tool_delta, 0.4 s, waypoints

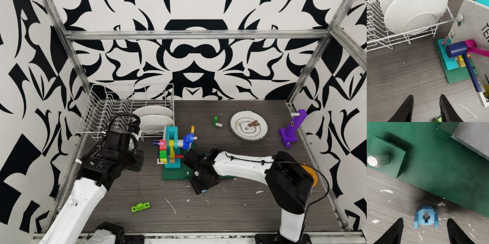R 93 860 342, -2 100 6, 89 -1 46, 58. L -163 675 386, 16 77 62, 97 0 -25, 33. Camera 887, 1 78 63, 100 -1 0

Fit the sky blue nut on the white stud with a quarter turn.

R497500507502499500501 L500500500
